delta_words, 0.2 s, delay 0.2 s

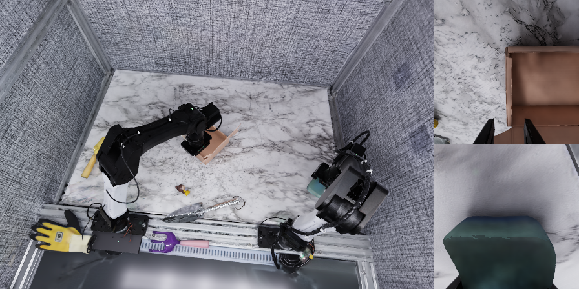R 432 896 298, 1 100 9, 75 6 -66, 55. L -63 835 404, 1 100 1, 69 -2 73, 29. Camera 915, 1 89 46, 100 -2 0

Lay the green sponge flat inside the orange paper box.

R left 2 up 26 near 1 tipaway 0 close 2 L right 0 open 1
